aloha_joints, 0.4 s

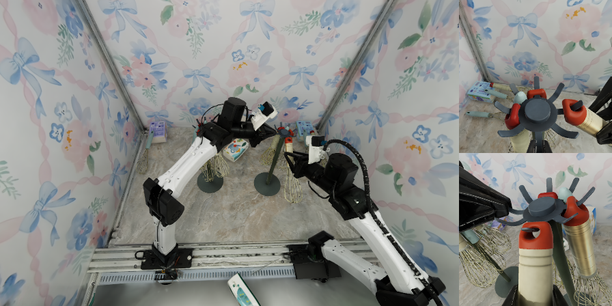R joints 23 46 56 -23 -6 17, 271 -172 362, 85 48 -24, 39 -86 -32, 26. L joints -39 108 119 -31 39 13, 339 -110 407, 16 -95 -28, -99 -17 2, 6. Camera -130 79 913, 60 -5 -80, -4 -100 3
[-0.683, 1.888, 2.073, -0.543, 0.673, 0.221, 0.06, 0.404, 0.805, 0.973, -0.407, -0.113, 0.302, 0.28]

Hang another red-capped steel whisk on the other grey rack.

[-0.681, 1.890, 2.073, -0.539, 0.670, 0.225, 0.00, 0.363, 0.744, 0.677, 0.088, -0.180, 0.247, 0.00]
